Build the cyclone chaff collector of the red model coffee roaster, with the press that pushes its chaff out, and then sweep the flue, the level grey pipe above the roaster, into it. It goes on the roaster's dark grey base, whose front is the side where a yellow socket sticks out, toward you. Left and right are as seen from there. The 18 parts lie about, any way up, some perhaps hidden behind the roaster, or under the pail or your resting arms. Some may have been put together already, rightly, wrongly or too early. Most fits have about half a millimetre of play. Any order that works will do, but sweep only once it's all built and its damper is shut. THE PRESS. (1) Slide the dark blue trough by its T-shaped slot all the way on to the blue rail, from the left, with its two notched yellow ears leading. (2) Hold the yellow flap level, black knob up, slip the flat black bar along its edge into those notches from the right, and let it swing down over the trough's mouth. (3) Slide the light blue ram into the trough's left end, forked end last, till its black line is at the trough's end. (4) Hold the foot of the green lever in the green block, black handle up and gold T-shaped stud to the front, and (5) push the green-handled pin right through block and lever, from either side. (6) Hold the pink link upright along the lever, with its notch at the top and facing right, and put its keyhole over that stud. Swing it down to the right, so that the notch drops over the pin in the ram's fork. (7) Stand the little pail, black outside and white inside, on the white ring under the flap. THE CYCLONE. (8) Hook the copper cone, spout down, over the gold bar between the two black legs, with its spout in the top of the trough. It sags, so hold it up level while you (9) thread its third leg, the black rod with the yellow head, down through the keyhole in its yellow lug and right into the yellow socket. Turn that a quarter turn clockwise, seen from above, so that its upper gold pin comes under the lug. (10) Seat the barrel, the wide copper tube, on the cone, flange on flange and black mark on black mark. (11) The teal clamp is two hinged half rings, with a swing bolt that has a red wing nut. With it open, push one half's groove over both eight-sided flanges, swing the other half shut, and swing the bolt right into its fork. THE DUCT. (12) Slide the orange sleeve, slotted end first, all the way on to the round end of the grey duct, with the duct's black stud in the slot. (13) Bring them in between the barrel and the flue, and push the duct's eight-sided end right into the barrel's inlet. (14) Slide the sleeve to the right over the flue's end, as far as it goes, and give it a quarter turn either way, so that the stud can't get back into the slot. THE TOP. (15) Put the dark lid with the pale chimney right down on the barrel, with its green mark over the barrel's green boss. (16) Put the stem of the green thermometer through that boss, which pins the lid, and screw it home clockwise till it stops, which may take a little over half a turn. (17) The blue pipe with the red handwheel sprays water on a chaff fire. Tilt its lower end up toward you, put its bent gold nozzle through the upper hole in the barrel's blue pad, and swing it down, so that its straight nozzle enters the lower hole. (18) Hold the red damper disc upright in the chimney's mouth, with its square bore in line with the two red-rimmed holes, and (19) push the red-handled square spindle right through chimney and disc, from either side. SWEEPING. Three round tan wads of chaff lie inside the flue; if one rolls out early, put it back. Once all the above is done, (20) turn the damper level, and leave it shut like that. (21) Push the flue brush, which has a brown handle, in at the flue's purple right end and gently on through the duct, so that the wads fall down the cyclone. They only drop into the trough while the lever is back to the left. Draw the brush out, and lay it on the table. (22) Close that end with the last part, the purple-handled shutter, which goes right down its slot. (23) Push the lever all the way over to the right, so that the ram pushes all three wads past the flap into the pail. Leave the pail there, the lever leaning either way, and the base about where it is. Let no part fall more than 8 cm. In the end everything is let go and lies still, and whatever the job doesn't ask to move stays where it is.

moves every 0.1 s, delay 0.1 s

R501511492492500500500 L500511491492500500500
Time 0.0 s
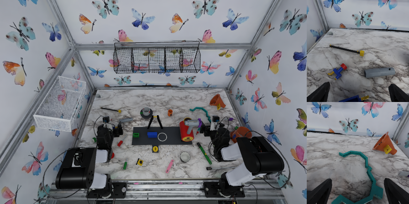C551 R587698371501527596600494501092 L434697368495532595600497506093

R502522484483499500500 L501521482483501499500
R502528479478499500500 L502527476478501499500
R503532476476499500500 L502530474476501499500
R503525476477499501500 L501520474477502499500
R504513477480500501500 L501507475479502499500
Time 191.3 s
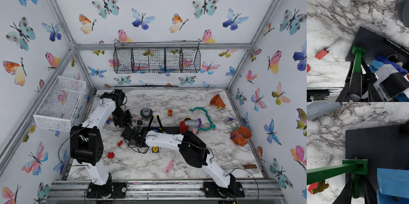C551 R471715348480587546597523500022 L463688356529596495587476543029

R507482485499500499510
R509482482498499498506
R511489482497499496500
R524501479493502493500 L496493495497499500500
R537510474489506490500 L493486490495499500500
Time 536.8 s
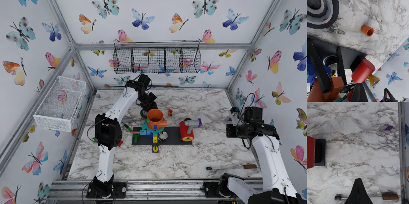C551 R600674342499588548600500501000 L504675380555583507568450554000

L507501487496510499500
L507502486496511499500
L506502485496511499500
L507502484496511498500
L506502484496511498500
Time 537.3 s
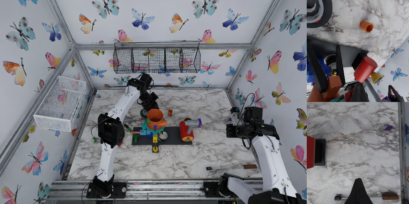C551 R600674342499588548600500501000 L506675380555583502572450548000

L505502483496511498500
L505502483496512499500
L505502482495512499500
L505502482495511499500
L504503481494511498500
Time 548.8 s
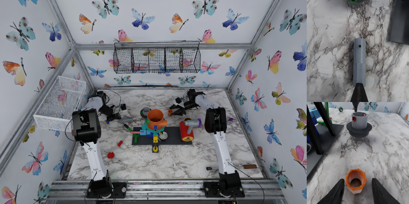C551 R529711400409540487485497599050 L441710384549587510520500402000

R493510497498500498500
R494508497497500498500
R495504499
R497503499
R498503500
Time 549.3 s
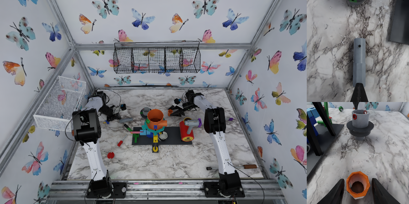C551 R527713399409540486485500599050 L441710384549587510520500402000

R498503500
R498503500
R498503500
R499503500
R499503500
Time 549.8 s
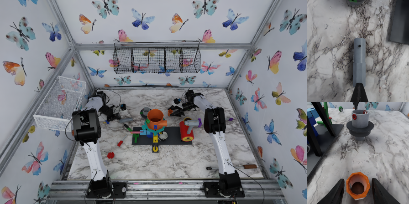C551 R527713399409540486485500599050 L441710384549587510520500402000

R500503501
R500502501
hold
R500501501501500500474
R500501501501500500474
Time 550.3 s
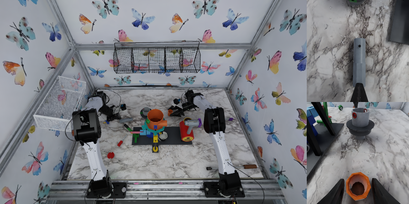C551 R527714399410541486485500599038 L441710384549587510520500402000

R500501500500500500486
R500501500500500500490
R500501500500500500490
R500501500500500500490
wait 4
R501489496497500499490
R501477493495500499490
R502473494495500498490
R502469497497501498490
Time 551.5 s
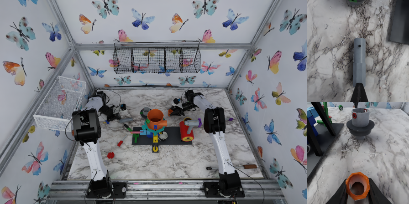C551 R527713398410542485485502599034 L441710384549587510520500402000

R508471500493505495490
R514474500487509493490
R518472501482512491490
R520470502480514491490
R523469503479516490490
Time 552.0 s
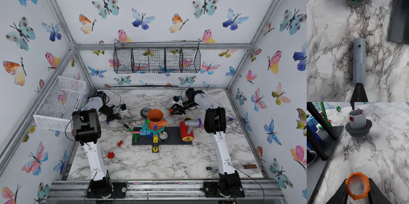C551 R529709398413547485494519598034 L441710384549587510520500402000

R524469502478517490490
R523469501478517490490
R522470500479517491490
R522471499479517491490
R522472499479518491490
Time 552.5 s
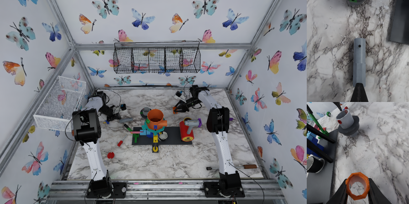C551 R536705399417554488516544589034 L441710384549587510520500402000

R523473499479518491490
R523473499480518491490
R523473499480519491490
R523474498481519491490
R523474498481519492490
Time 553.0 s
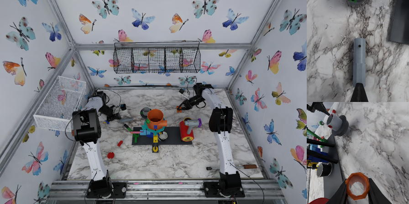C551 R543702399421561490539562568034 L441710384549587510520500402000

R523474498482519492490
R523476497482520492490
R524477496482520492490
R524478495482520492490
R524481493482520492490
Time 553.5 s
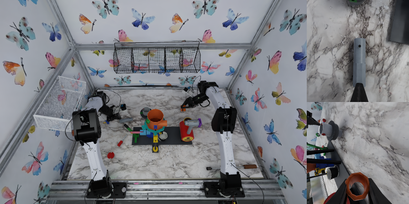C551 R550699400426567493558569542034 L441710384549587510520500402000

R524484492482520492490
R524485491482521492490
R525486490482521492490
R525487490482521492490
R526489490483521492490
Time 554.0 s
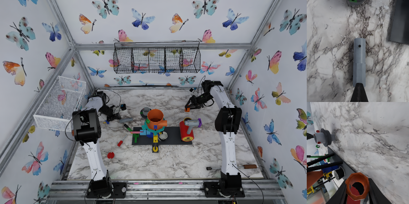C551 R556698398431572494571569514034 L441710384549587510520500402000

R526490488483521492490
R526491486483522492490
R526490488484522492490
R526491488485522492490
R526493489486522492490
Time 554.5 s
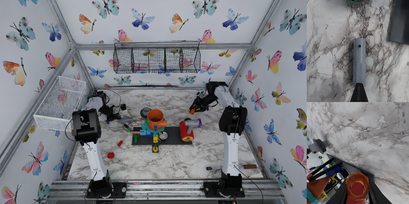C551 R565699393437577493576560476034 L441710384549587510520500402000

R526495487485522492490
R527496487486522492490
R527496486486523492490
R527497485486523492490
R527497485487523491490
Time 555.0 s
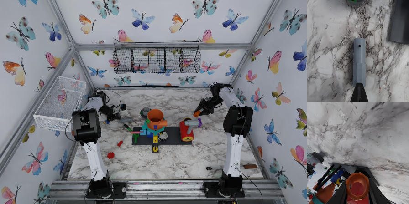C551 R572701388441581492571546447034 L441710384549587510520500402000

R527498485487522491490
R528500483487522491490
R528501483487523491490
R529502481487523490490
R528502481487523490490
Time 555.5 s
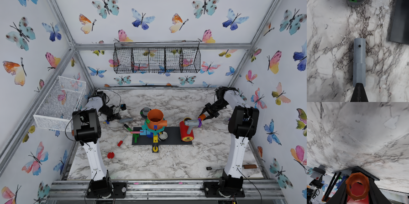C551 R581705381447584490557527422034 L441710384549587510520500402000

R528502480487523490490
R528503479487523490490
R528504478487524490490
R528504478487523490490
R521500484491517493490
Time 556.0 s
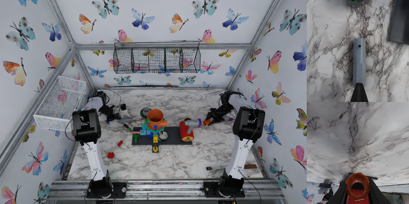C551 R590709374453587488535506406034 L441710384549587510520500402000

R519499485492515493490
R516499485492514494490
R516499482492514494490
R514497486494511495490
R513496487495510495490
